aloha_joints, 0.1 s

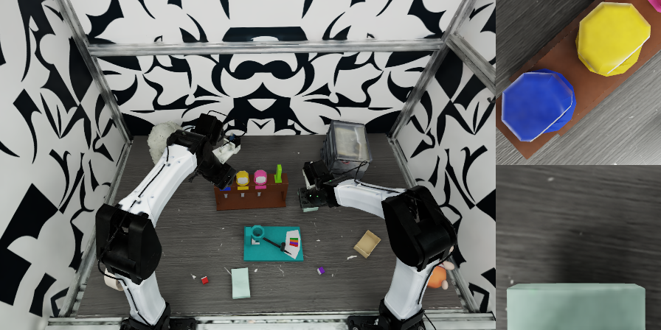R joints 24 108 65 -21 6 15, 404 -151 43, 45 7 -89, 14 -99 -1, 50. L joints -20 103 98 -62 7 18, 385 142 200, 29 -23 -93, -64 -77 -1, 63. Camera -124 68 889, 63 -1 -78, -1 -100 0
[-0.343, 1.796, 1.706, -1.076, 0.117, 0.316, 0.69, 0.418, 1.894, 1.141, -0.370, 0.113, 0.262, 0.55]

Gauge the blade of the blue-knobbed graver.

[-0.325, 1.817, 1.733, -1.124, 0.134, 0.345, 0.69, 0.428, 1.925, 1.118, -0.289, 0.115, 0.255, 0.53]
